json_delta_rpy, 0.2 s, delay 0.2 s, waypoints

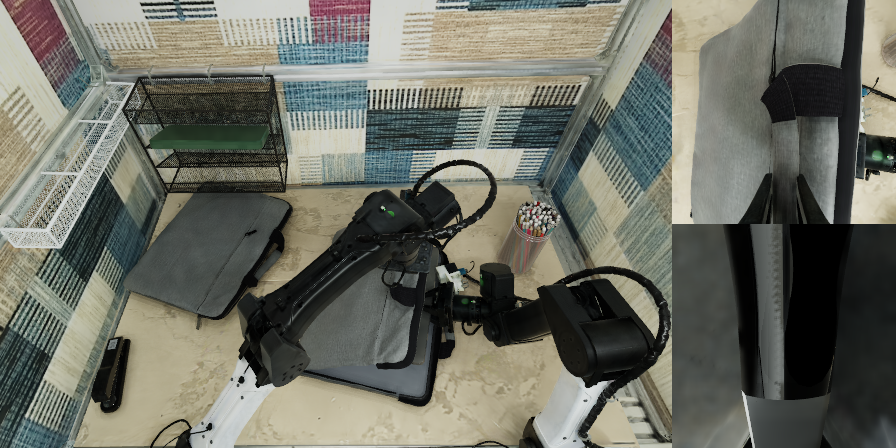R 316 -117 66, 28 92 -27, -13 -24 -96, 15. L 328 -76 224, 41 -13 -90, -21 -98 4, 18. Camera -124 40 876, 64 1 -77, -1 -100 -3

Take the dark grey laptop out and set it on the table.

{"right": {"position": {"x": -20.8, "y": -59.7, "z": 20.0}, "rotation": {"roll": -1.6, "pitch": -0.8, "yaw": 1.5}, "grip": 0.00}, "left": {"position": {"x": 0.1, "y": 6.0, "z": -6.0}, "rotation": {"roll": 1.6, "pitch": 0.4, "yaw": 1.4}, "grip": 0.00}}
